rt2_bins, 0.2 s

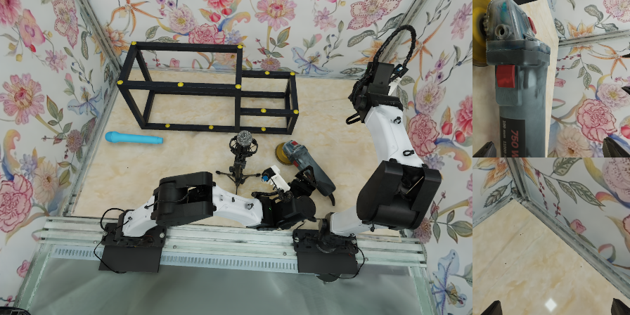R 397 -448 235, 59 -54 -60, -71 -71 -6, 81. L 184 -230 111, 86 -46 -24, 12 -28 95, 80. Camera -155 -19 848, 48 1 -88, 3 -100 1

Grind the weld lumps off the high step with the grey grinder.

0 128 128 128 128 128 128 32 132 128 121 129 128 129 38
